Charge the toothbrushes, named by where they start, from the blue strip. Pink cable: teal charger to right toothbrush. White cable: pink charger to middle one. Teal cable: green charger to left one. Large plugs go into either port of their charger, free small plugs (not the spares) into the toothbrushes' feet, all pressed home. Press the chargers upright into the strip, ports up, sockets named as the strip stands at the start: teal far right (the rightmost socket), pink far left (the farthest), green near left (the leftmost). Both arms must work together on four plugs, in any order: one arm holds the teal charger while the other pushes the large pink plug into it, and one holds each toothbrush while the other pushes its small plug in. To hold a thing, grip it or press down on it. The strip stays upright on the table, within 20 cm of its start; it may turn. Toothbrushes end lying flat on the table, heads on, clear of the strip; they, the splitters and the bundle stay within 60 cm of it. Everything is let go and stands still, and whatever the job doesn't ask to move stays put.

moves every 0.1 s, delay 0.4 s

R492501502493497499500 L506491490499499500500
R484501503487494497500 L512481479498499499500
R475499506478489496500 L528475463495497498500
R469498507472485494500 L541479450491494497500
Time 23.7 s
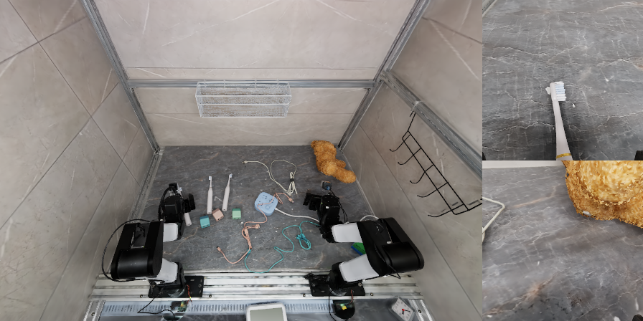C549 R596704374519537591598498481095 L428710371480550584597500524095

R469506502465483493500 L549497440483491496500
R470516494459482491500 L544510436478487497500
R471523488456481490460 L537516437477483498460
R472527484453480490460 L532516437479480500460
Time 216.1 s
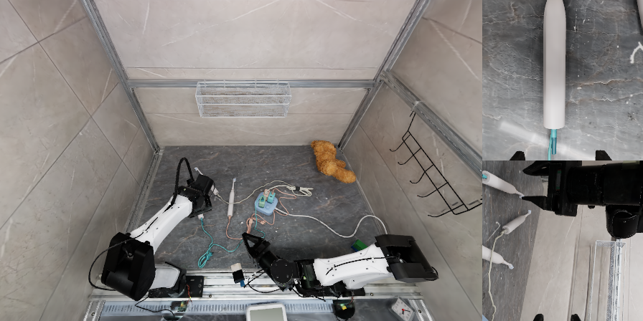C549 R504674312436513576489401507018 L456699351488594532592499539045

hold
hold
hold
hold
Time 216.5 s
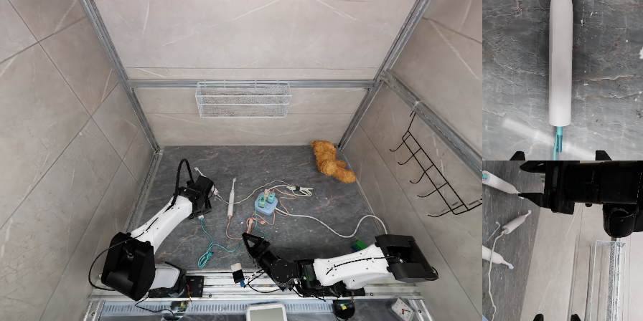C549 R504674312436513576489401507018 L456701349486594530592501539045

hold
hold
hold
hold
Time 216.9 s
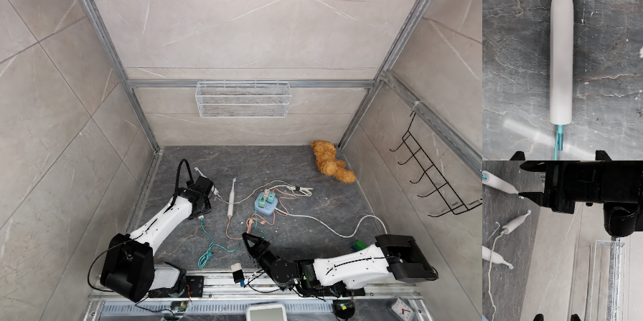C549 R504674312436513576489401507018 L456700349486594531592501539045

hold
hold
hold
hold
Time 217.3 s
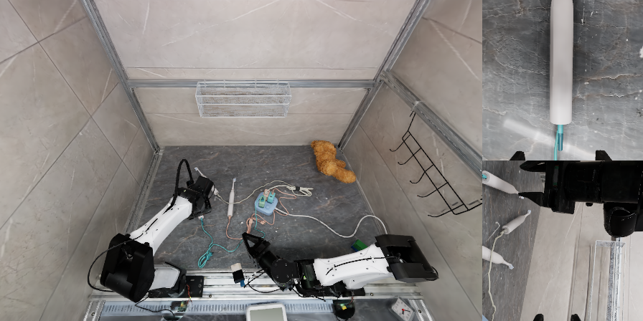C549 R504674312436513576489401507018 L456700349486594531592501539045

hold
hold
hold
hold
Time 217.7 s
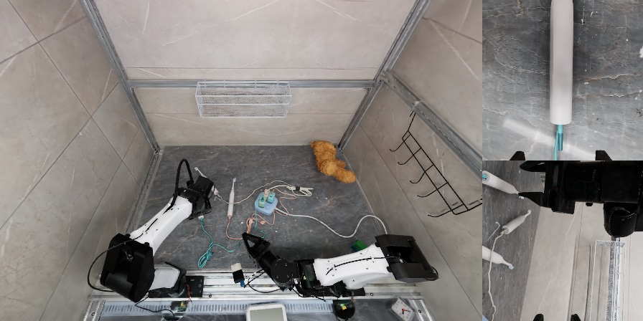C549 R504674312436513576489401507018 L456700349486594531592501539045

done
